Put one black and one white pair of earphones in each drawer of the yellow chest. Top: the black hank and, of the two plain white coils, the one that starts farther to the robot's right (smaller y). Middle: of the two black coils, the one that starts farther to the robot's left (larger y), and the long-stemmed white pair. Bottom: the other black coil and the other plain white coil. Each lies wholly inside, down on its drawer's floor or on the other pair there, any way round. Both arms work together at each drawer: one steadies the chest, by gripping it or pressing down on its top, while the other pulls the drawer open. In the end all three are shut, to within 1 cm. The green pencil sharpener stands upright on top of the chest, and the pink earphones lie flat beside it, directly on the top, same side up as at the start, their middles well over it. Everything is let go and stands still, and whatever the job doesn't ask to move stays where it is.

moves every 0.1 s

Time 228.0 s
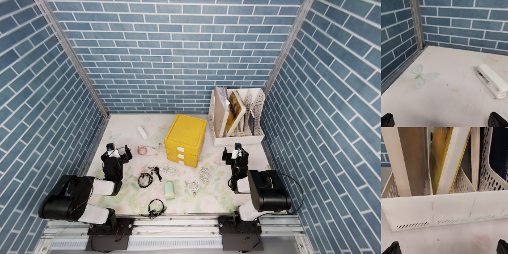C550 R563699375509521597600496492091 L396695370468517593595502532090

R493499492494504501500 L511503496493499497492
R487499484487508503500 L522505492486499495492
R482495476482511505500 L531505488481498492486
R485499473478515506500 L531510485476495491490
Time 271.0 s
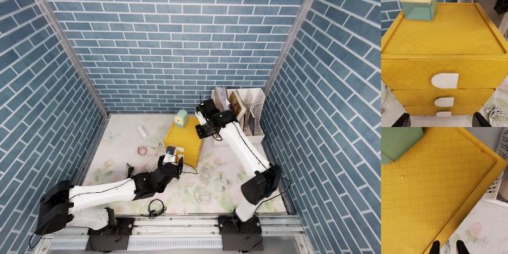C550 R513661375480587546593501538017 L482674346527537589596500471059

R494497536508511504500
R495499532507511504500
R495500528507511504500
R495501527506510504500
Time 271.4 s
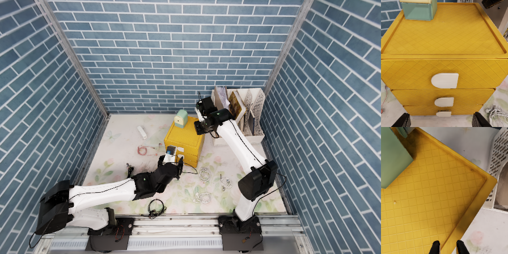C550 R512661380483584551595502530017 L482674346527537589596500470059

R495502525506509503500
R495503524506508503500
R495502523506508503500
R496502523506508503500
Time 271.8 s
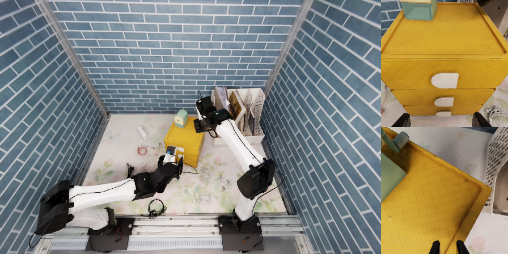C550 R512661384484582555597502525017 L482674346527537589596500470059

R496504520504507502500
R496504517503505502500
R496503514503504502500
R496500513504503502500
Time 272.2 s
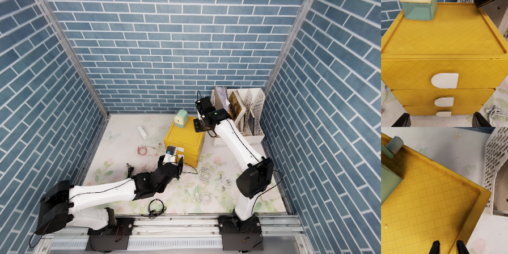C550 R512662385486582555598502522017 L482674346527537589596500470059

R496500513504503502500
R497500512503503501500
R497502510502503501500
R498502507
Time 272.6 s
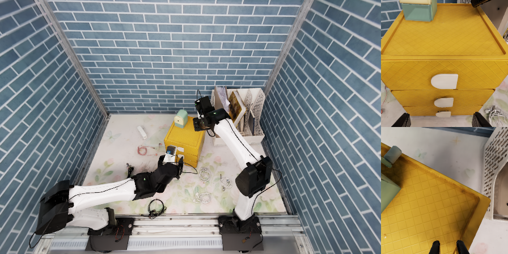C550 R512663388486581557598503520017 L482674346527537589596500470059

R498500504
R499497502
R499498500
hold
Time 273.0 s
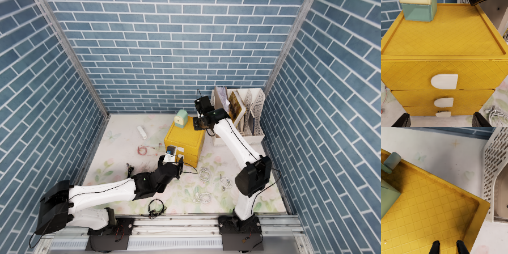C550 R511662389486580558598503519017 L482674346527537589596500470059

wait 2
R499503499 L501503504
R499505499 L502505508
R498507499 L504507511
R497510498 L505505512500499499500
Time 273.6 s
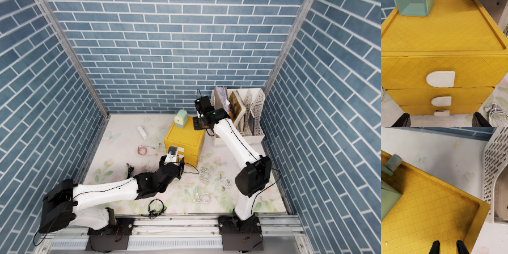C550 R511662389486580559598503519017 L483677347528538588595501470059

R497513497499499499500 L503503515
R498514496 L503502516501498498500
R498512497 L502502516502499498500
R499510498 L503503515
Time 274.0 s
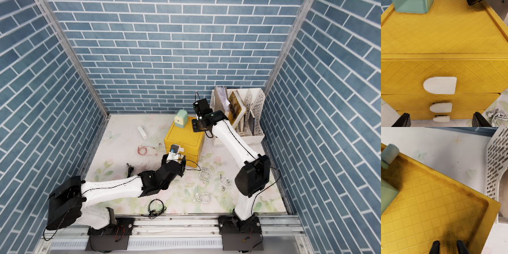C550 R510666389486581558598503519017 L484679351527538588596501471059

R499508498 L504500519
R499508497 L505498523
R499508495 L505496524
R500508494499499500500 L505494521
